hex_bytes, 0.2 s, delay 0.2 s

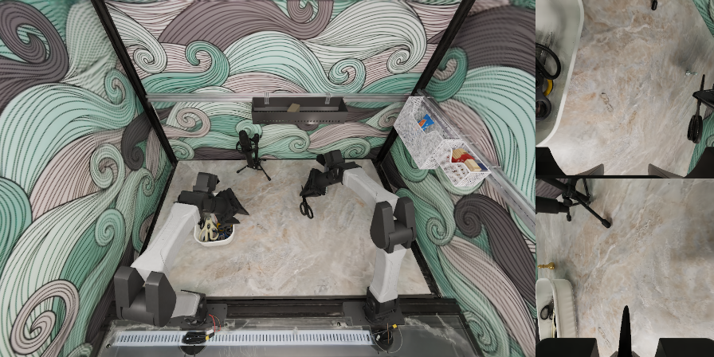R 150 755 544, -62 73 27, 76 65 -3, 12. L -95 700 403, 50 78 39, 72 -62 33, 48. Camera 878, 0 76 65, 100 0 0

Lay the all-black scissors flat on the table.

8A68F88616457FF76FFFF8796F17FA9BA88F7E05A5
